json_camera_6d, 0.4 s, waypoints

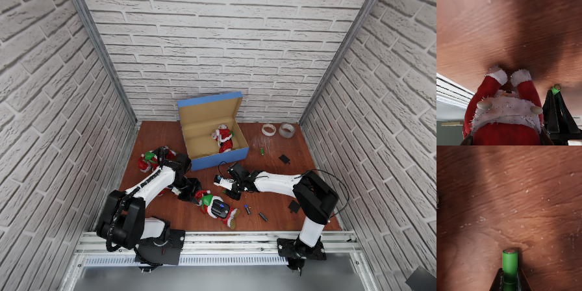R 49 242 911, -44 44 78, 31 -75 59, 13. L -90 242 813, 51 65 56, 31 -75 59, 47. Camera 886, 4 -61 -79
{"right": {"position": [0.049, 0.242, 0.911], "rotation": [-0.846, -0.497, -0.192, 0.305, -0.748, 0.589], "gripper": 0.013}, "left": {"position": [-0.090, 0.242, 0.813], "rotation": [-0.803, 0.127, 0.582, 0.306, -0.751, 0.585], "gripper": 0.047}}

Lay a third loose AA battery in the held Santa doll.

{"right": {"position": [0.047, 0.224, 0.891], "rotation": [-0.839, -0.504, -0.206, 0.306, -0.749, 0.588], "gripper": 0.009}, "left": {"position": [-0.090, 0.242, 0.813], "rotation": [-0.802, 0.126, 0.583, 0.307, -0.751, 0.585], "gripper": 0.043}}
